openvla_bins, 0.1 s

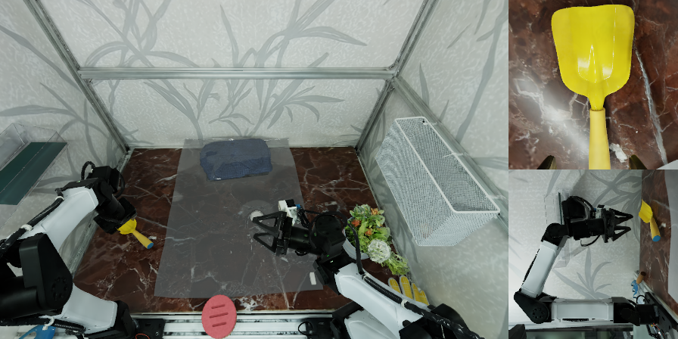R 10 167 625, -97 -17 19, 2 67 74, 94. L -441 185 767, -13 56 82, 61 -60 51, 47. Camera 800, 0 -64 -77

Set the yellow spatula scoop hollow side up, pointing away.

128 128 128 128 128 128 255 128 128 128 128 128 128 123
